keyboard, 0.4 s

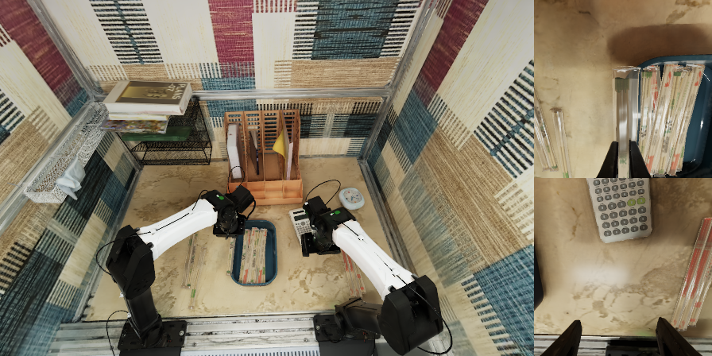R 161 792 330, -1 99 11, 100 0 8, 69. L -134 799 398, -1 99 17, 100 2 -2, 9. Camera 915, -1 77 63, 100 1 0

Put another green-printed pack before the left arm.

R> a45 f1 w9 k1 L> a47 f1 s1 q1 x9
